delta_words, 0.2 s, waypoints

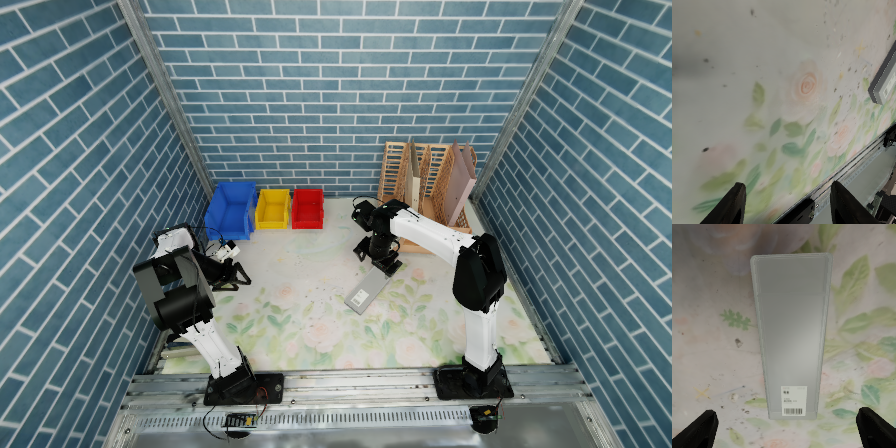R 130 737 477, -2 100 2, 75 3 -66, 88. L -278 745 418, 61 79 2, 80 -61 0, 53. Camera 848, 1 75 67, 100 -1 0

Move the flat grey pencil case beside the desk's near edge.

R right 4 down 1 near 7 tipnear 2 tipright 2 L right 4 near 5 tipnear 2 ccw 1 tipright 2 close 1
